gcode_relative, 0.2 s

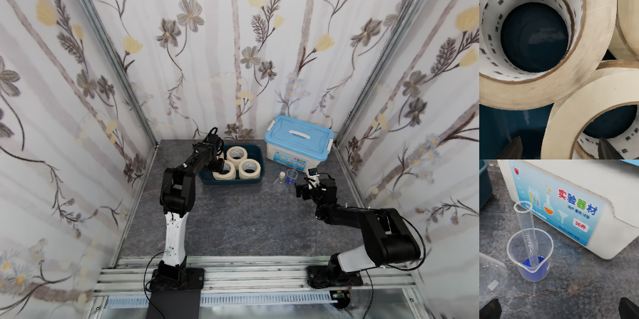R 384 -264 97, 88 12 -46, 17 -98 8, 95. L 489 187 75, 29 -4 -96, -14 -99 -1, 61. Camera -125 72 903, 63 -2 -77, -2 -100 0

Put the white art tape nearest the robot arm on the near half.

T2 G91 G1 X-0.1 Y0.0 Z0.6 A0.0 B0.0 C0.0 S62.2
